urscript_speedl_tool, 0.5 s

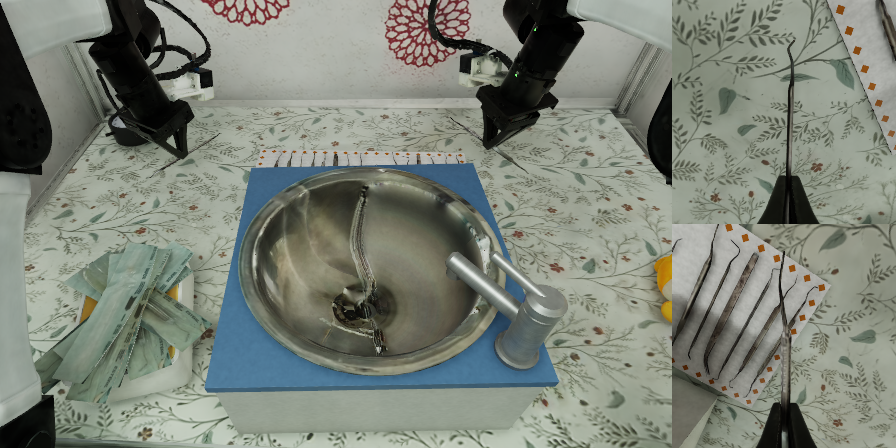R 242 380 551, -14 98 16, 89 5 46, 5. L -269 402 565, 14 98 14, 83 -4 -56, 2. Camera 486, -1 72 70, 100 2 0

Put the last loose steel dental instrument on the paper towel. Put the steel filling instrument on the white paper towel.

speedl(in_tool([0.049, -0.118, 0.021, -0.08, 0.02, 0.43]), a=5) # right
rq_move(255) # right
speedl(in_tool([0.048, 0.085, 0.014, 0.11, 0.00, -0.42]), a=5) # left
rq_move(255) # left
